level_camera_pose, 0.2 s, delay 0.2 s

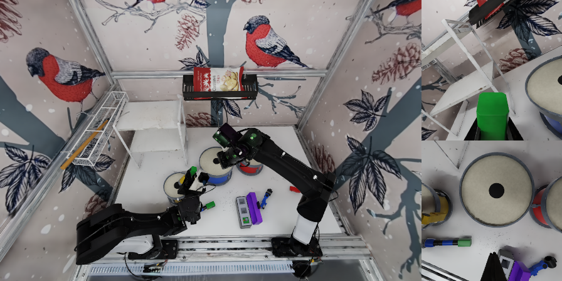R 63 615 411, -18 91 37, 91 1 41, 0. L -89 663 378, -11 1 99, 84 54 9, 24. Camera 879, 0 76 65, 100 0 0
R516654353482591537591501541000 L478666344489501599584554509024

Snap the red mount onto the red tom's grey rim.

R519646351478588543590501544000 L480666345494502600584555504000
